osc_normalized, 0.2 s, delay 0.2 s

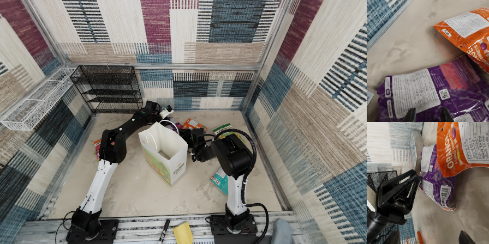R 459 -88 78, 78 51 -36, -27 -25 -93, 59. L 586 -8 61, 38 -68 -63, -89 -46 -4, 25. Camera -109 -69 807, 68 -3 -73, -4 -100 1

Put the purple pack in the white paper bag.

[0.000, 0.000, 0.000, 0.000, 0.000, 0.000, -0.29, -0.007, -0.004, -0.030, 0.000, 0.004, 0.006, 0.46]
